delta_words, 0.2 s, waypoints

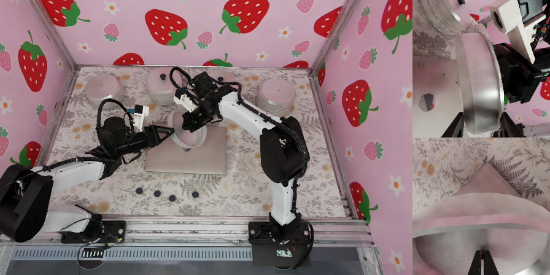R -61 763 484, -55 83 7, 63 36 69, 5. L -115 727 437, 85 24 46, 39 -88 -27, 42. Camera 891, 1 87 50, 100 -2 0

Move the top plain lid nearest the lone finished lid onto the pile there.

R left 4 down 7 tipnear 1 ccw 1 tipleft 1 close 2 L near 1 tipaway 0 close 12
